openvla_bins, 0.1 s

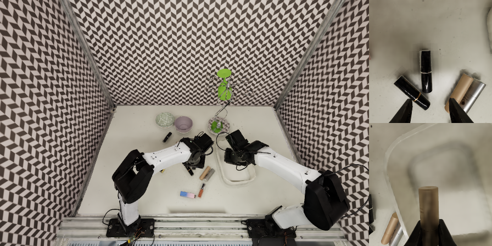R 230 181 866, -7 31 95, 98 22 0, 20. L 54 201 874, 11 41 91, 98 11 -17, 45. Camera 877, 0 -63 -78

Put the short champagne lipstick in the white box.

129 129 130 128 129 126 0 128 129 129 129 127 129 120
